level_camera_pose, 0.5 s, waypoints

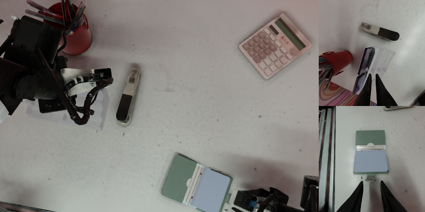R 175 775 -39, -63 73 27, 40 1 92, 37. L -197 665 203, 17 96 22, 15 20 -97, 8. Camera 817, -1 97 24, 100 1 0
R544694240437573527540501592037 L451666301517596522515520403008

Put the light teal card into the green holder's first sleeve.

R544694240437573527540501592038 L452665304501599513482513403015
